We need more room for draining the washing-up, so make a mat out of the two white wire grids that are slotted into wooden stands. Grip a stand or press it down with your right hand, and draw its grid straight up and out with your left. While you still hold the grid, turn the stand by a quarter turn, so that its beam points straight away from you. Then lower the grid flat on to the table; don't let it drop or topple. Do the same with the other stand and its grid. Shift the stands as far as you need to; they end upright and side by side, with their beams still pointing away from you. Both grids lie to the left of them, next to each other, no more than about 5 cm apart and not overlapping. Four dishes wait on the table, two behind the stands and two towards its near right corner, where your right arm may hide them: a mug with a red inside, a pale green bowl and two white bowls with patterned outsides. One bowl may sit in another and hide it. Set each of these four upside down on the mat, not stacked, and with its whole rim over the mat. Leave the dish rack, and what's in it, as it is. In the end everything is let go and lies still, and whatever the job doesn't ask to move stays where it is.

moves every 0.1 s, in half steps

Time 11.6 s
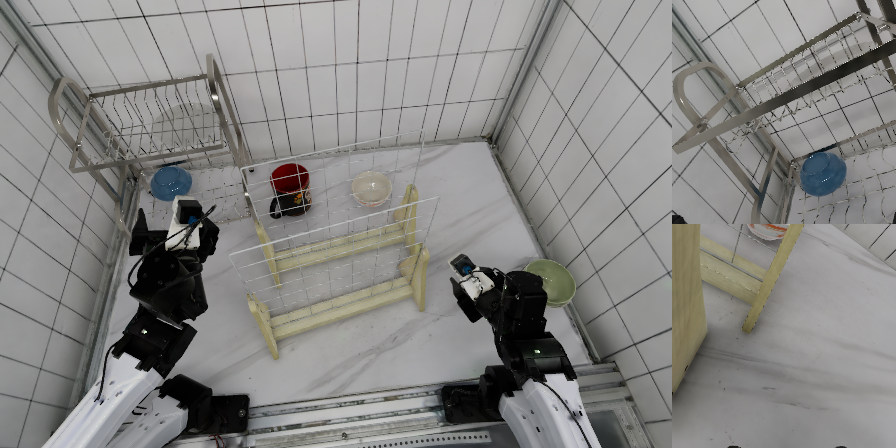C557 R564687337474552582579462549040 L423635347464497593578554532093

R460482458503470488494 L505406459504498528500
R468472468505476491500 L501420466504498521500
R469472470508476491489 L500420465503496523500
R466474471506474490489 L499420462504496525500
R459474467509470489494 L505410459504498528500
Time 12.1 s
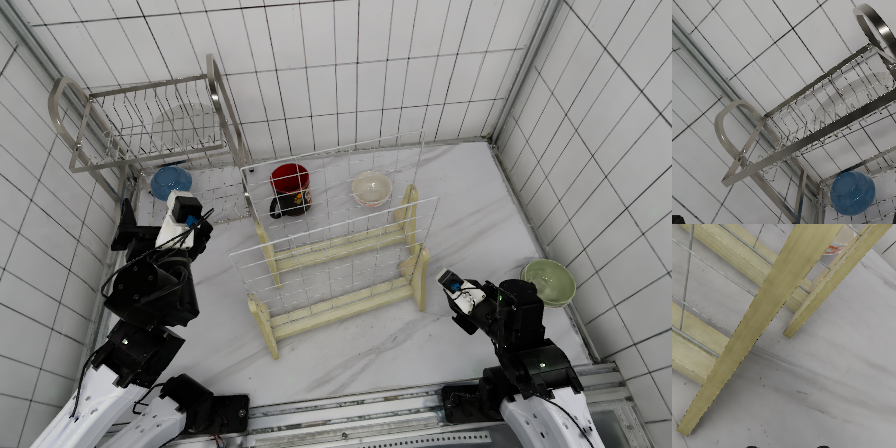C557 R557686331464553577567457561027 L425621341467489594570563533093

R470472476508478491500 L498424464503498523500
R471474478509478492489 L505422464503498523500
R470474480509478492489 L512420463503500523500
R465472477512474491494 L523412460502502524500
R472470481511478493500 L510424467503500518500
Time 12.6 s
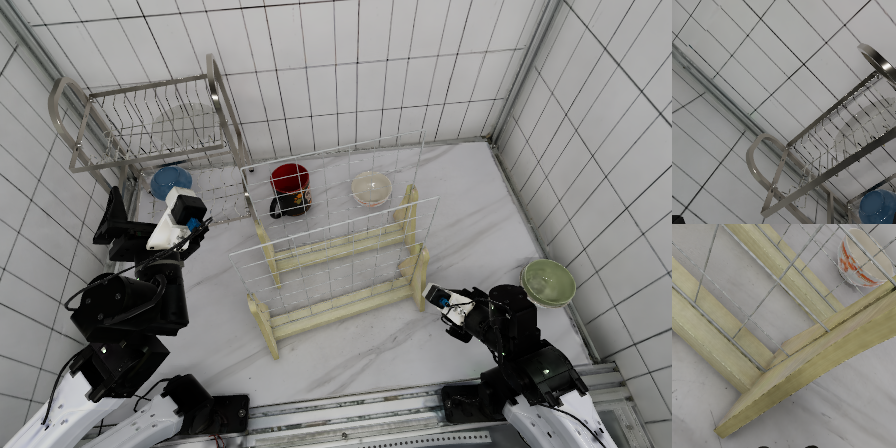C557 R550686326454553571552452570017 L429607335473482595562572531093

R471468486513478494492 L521432473502502517500
R467470490513476494492 L537440475498504520500
R456470488514472492500 L561438475497512521500
R465470493513478494500 L543448479497506517500
R462468501516478496493 L538458478496504514495
